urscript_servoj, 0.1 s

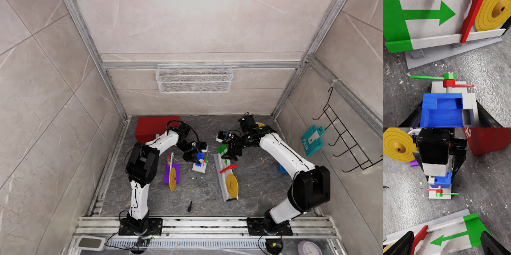R joints 18 92 79 -55 -33 -55, 320 -107 193, 13 62 -78, 98 -20 0, 88. L joints -25 118 88 -52 44 74, 326 21 98, -21 -68 -70, -97 24 6, 56. Camera -116 60 901, 64 0 -77, 0 -100 0
servoj([0.3164, 1.6108, 1.3757, -0.9531, -0.5766, -0.9563]) # right
rq_move(19) # right
servoj([-0.4318, 2.0567, 1.5328, -0.9014, 0.7728, 1.2941]) # left
rq_move(104) # left

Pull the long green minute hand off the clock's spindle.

servoj([-0.4280, 2.0106, 1.5500, -0.9088, 0.8280, 1.3060]) # left
rq_move(213) # left
